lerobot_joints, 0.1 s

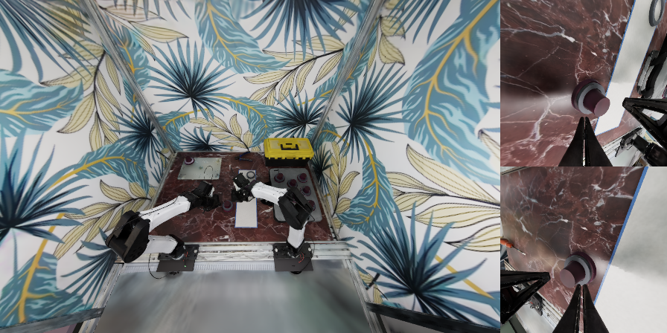R joints 44 104 69 -28 -17 38, 269 27 69, 8 51 -86, 18 -85 -49, 3. L joints -30 78 41 -26 15 -51, 241 112 64, 23 -45 -86, 22 -84 50, 0. Camera -110 -56 888, 62 -2 -79, -2 -100 2
{"right_j1.pos": 44.0, "right_j2.pos": 104.1, "right_j3.pos": 68.7, "right_j4.pos": -28.0, "right_j5.pos": -17.0, "right_j6.pos": 38.3, "right_grip.pos": 3, "left_j1.pos": -29.9, "left_j2.pos": 78.3, "left_j3.pos": 41.2, "left_j4.pos": -25.6, "left_j5.pos": 15.0, "left_j6.pos": -50.7, "left_grip.pos": 0}

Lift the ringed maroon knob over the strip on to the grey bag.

{"right_j1.pos": 48.7, "right_j2.pos": 103.5, "right_j3.pos": 75.2, "right_j4.pos": -36.7, "right_j5.pos": -4.8, "right_j6.pos": 38.9, "right_grip.pos": 43, "left_j1.pos": -22.7, "left_j2.pos": 73.3, "left_j3.pos": 46.0, "left_j4.pos": -37.1, "left_j5.pos": 19.4, "left_j6.pos": -42.3, "left_grip.pos": 0}
